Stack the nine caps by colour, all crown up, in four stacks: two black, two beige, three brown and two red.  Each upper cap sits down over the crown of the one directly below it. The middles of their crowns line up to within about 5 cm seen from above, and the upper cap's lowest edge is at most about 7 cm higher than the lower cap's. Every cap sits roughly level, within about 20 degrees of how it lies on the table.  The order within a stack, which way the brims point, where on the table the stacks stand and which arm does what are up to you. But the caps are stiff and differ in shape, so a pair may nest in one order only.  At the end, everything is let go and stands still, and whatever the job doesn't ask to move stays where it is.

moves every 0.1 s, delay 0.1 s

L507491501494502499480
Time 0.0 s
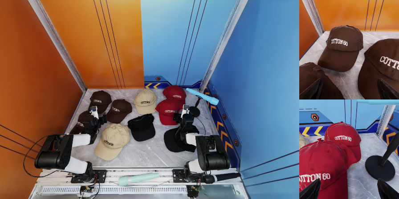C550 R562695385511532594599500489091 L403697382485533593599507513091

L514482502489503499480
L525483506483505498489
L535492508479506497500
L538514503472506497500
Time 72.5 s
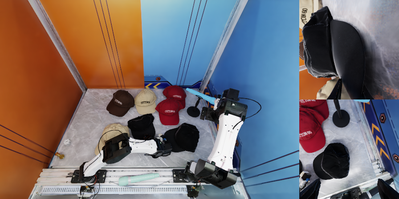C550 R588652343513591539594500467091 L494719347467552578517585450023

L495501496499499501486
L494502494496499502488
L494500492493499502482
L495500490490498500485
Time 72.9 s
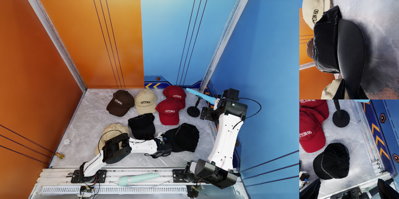C550 R588652343513591539594500467091 L494715349467544584515590459015

L495497490488498499486
L495495490487498498488
L494485492487498499489
L492477494488498500491
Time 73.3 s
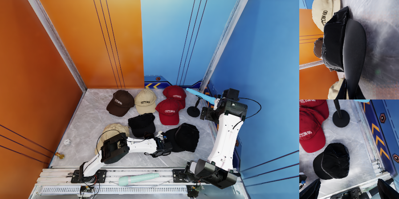C550 R588652343513591539594500467091 L494708350467541585516591462009

L491468496488498501492
L489463496489499502495
L488454499493499503500
L488441503497499503500
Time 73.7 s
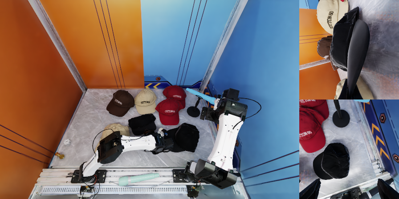C550 R588652343513591539594500467091 L494700350467547582517588456005

L488430508502499502496
L486425510504499502496
L484443508504499503496
L485462505503499504496
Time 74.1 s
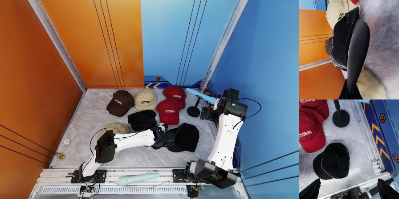C550 R588652343513591539594500467091 L495684351468549581518587455005

L486478503503500505496
L488483503503500504496
L491483504504499502496
L491484504504499501496
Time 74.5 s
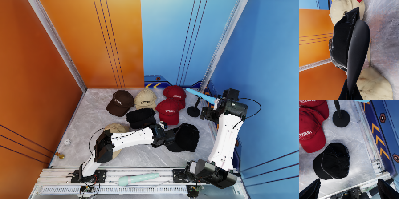C550 R588652343513591539594500467091 L493681351467548581515588454005

L491483504504499501496
L492483504504499500496
L492483504504499500496
L492483504504499500496
L492484504504499500496
L492484504504499500496
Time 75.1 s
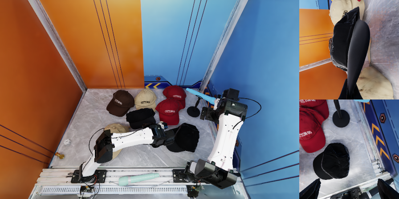C550 R588652343513591539594500467091 L493680351466548581514588454005

L493484504504499500496
L493484504504499499496
L494485504504499499496
L494485504504499499496
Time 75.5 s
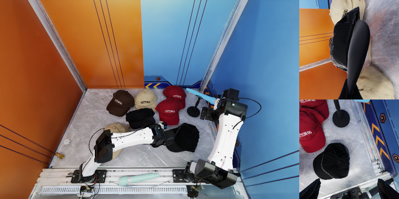C550 R588652343513591539594500467091 L493680351466548581514588454005

L494485504504499499496
L494485504504499499496
L494485504504499499496
L495485503504500499496
L495486503504500499496
L497490502
L498496501
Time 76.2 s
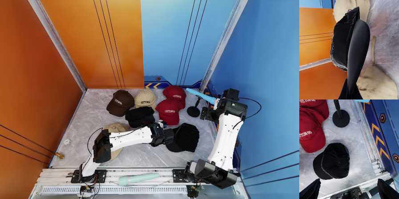C550 R588652343513591539594500467091 L492677352466546582515589456005

hold
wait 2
L498492499500505500496
L497484497500511500496
L496482492500518499496
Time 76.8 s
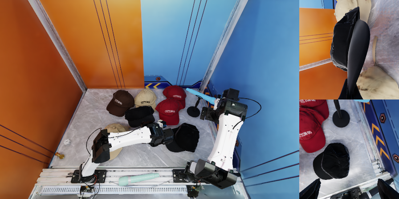C550 R588652343513591539594500467091 L490676352467545583513589456005

L499482490500522497496
L503491487500525497496
L509500486500527497496
L514508484499529497496
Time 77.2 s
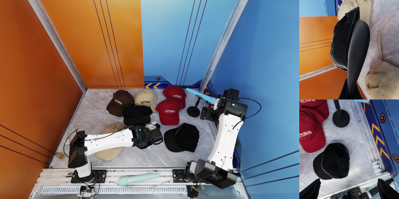C550 R588652343513591539594500467091 L482670348481545587503589455005

L517510482498530496496
L518508482498531494496
L519506481498531493496
L519504480498532492496
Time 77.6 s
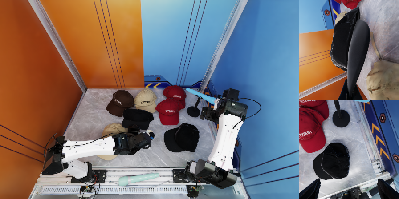C550 R588652343513591539594500467091 L478675343502547588489588454005

L520503479498533492496
L520502479497533493496
L519500478497533493496
L518498478498533493496
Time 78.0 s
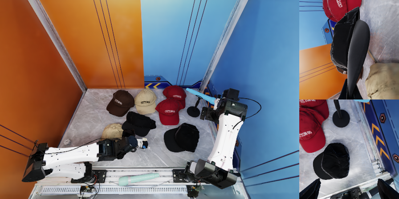C550 R588652343513591539594500467091 L476678337525549583478587455005

L516498477498534493496
L516497476498534493496
L516496475498535493496
L516495473498536493496
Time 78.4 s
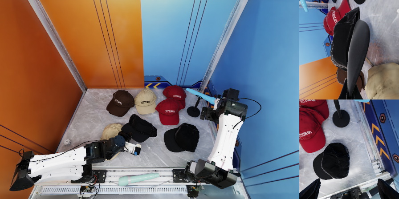C550 R588652343513591539594500467091 L473679332547551572468586460005

L515496471498537493496
L515498469498537493496
L514501467498537494496
L516501471499531495496
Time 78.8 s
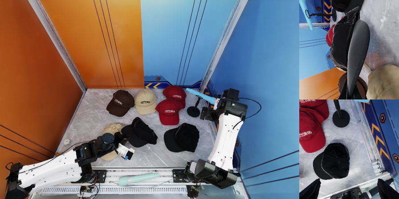C550 R588652343513591539594500467091 L470680327564551557461586466005

L517503474499527495496
L517504478499523495496
L515505481499520494496
L515500484500518493496
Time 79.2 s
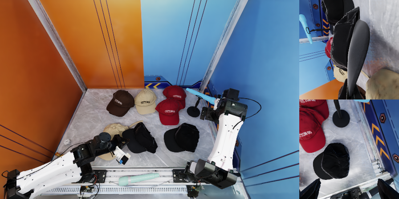C550 R588652343513591539594500467091 L470685323570555546454584470005

L516497485501517492496
L516493487501516491496
L516493487501516491496
L516492488501515491496
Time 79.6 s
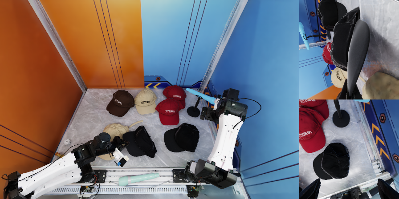C550 R588652343513591539594500467091 L469689322573556540452583472005

L516490489502513491496
L516488490502512491496
L516486491502510491496
L515486492502510491496
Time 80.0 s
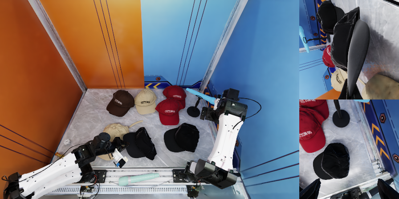C550 R588652343513591539594500467091 L469690321574556537451583473005

L515486493502509491496
L515487492501509491496
L515487492501509492496
L515487492501509492496
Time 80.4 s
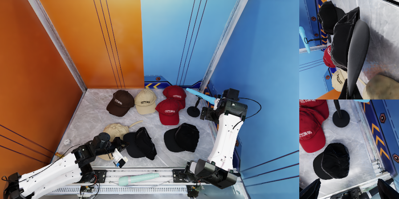C550 R588652343513591539594500467091 L470690321575555537451584474005

L515487493501509492496
L515487493501509492496
L515487493501509492496
L514487493501508492496
L514487493501508492496
L513488493501508492496
L513489493501507493496
L512489494501507493496
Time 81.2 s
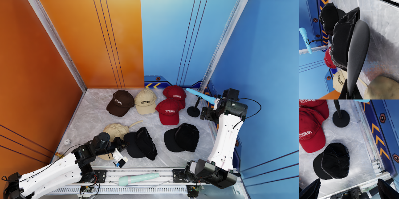C550 R588652343513591539594500467091 L470689320576554536452584475005

L511490494500507493496
L511490494500507494496
L511491494500507494496
L511491494501507494496
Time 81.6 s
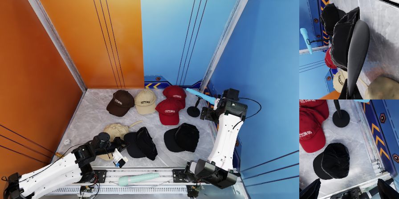C550 R588652343513591539594500467091 L470689320577553536453585475005

L511491494501507494496
L511491494501507494496
L511491494500506494496
L511491494500506494496
L510492494500506495496
L509492495500505495496
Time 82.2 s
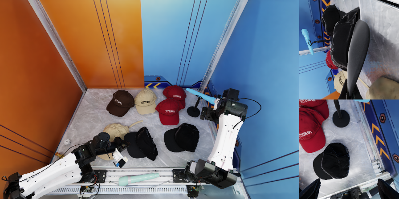C550 R588652343513591539594500467091 L471688320578552535453585476005

L509493495500505495496
L509493495500505495496
L508493495500505495496
L508494495500505496496
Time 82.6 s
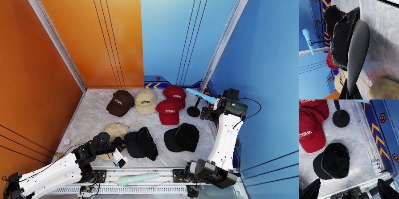C550 R588652343513591539594500467091 L471688320578552535454586477005

L508494495500505496496
L508494495500505496496
L508494495500505496496
L510507496500505496496
L513519497500505496496
L514523497500504496496
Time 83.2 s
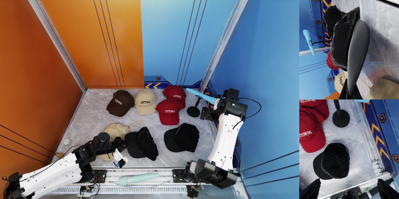C550 R588652343513591539594500467091 L472691320578552535454586477005

L515518498501504495496
L516506500503504493496
L514505500502503493496
L510503498501503495540
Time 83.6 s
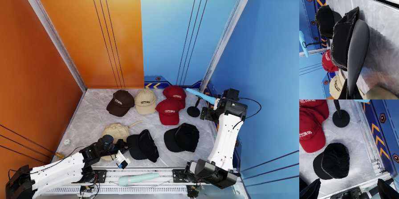C550 R588652343513591539594500467091 L474699321579551534454586477005

L507501496500503496540
L506498495499503497527
L506498495499503497500
L505499495499503498500
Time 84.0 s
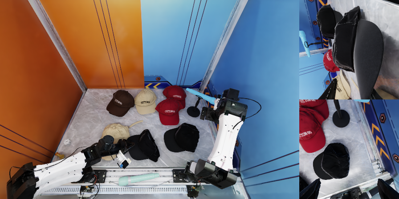C550 R588652343513591539594500467091 L474699322580550535455587478045

L505500495499503498500
L505500494498503498500
L506509496497503503521
L508517497495503507521
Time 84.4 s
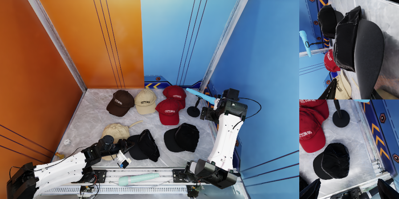C550 R588652343513591539594500467091 L474699322580550535455587478055

L504525495494503510511
L499526494495503510500
L492523492496503509500
L487525490496503510500
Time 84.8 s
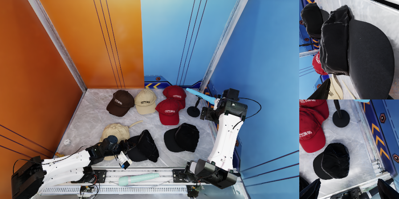C550 R588652343513591539594500467091 L474707321574560531447580473065

L483526487495503510500
L480525485495503510500
L479517486495502507500
L479509487497502504500
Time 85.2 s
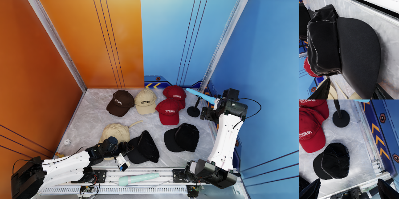C550 R588652343513591539594500467091 L469712319569566529440575472065

L481503487497503502500
L483500485496504502500
L487489483494504502500
L489479482493505503500
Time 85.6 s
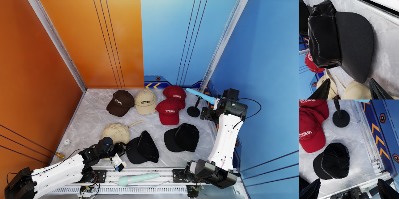C550 R588652343513591539594500467091 L463710318568566533440575473065

L494481485494505502500
L497490488494505502500
L498504487493505503500
L499507488494504502500
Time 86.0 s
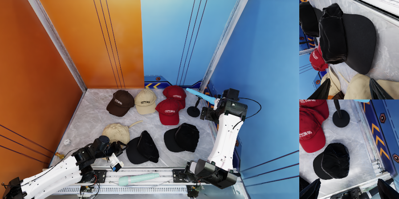C550 R588652343513591539594500467091 L461704317567567532439574473065

L502502491495504500500
L503500492496504499500
L503500492496504499500
L503499493496504499500
L504499493497504499500
L504499493497504499500
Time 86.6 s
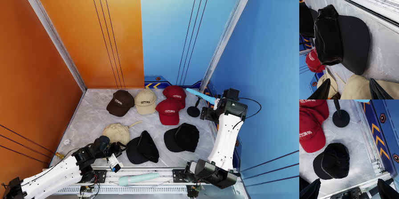C550 R588652343513591539594500467091 L460705316567568531438573472065

L504499493497504499500
L504499493497504499500
L504499493497504499500
L504499493497504499500
L504499493497504499500
L504499493497503499500
L503498495498502499500
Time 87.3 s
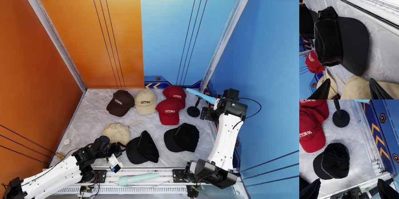C550 R588652343513591539594500467091 L461706316567568528438573472065

L502497498
L502497498
L502497499
L502497499
L502497499
L502497499
L502497499
L502497499
L501487501497500504500
L499478503495500509500
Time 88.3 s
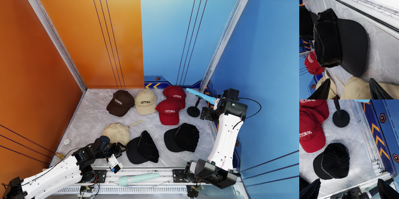C550 R588652343513591539594500467091 L461705315567569527437572471065

L497480507493499514500
L491494507492498520500
L485511505490496525500
L483516505490496527500
